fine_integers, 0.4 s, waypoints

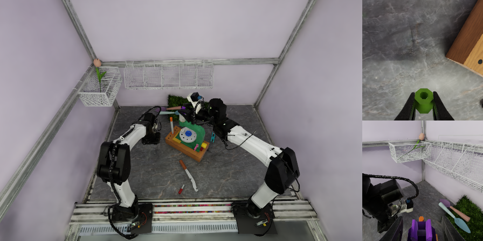R 406 40 343, 54 83 -12, 83 -55 -2, 48. L 372 216 78, 22 -13 -97, -10 -99 11, 21. Camera -113 59 888, 63 -1 -78, -2 -100 0
40649,4032,34285,-17414,-9221,-15254,4803,37224,21579,7789,30021,-1358,3380,2060

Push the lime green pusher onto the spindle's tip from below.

40649,4024,34257,-17415,-9221,-15254,4872,37518,17896,12520,27306,-3597,8375,1428
